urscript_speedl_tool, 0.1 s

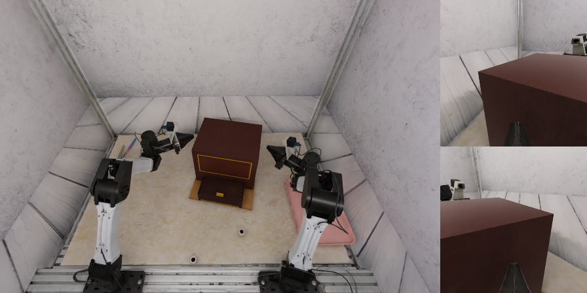R 213 681 602, -77 -7 64, 64 1 77, 0. L -140 679 672, 92 -7 37, 37 0 -93, 0. Camera 881, -1 74 67, 100 1 0

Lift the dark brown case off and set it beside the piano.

speedl(in_tool([-0.015, -0.042, 0.051, 0.00, 0.00, 0.00]), a=5) # right
rq_move(255) # right
speedl(in_tool([-0.022, 0.059, 0.057, 0.00, 0.00, 0.00]), a=5) # left
rq_move(255) # left
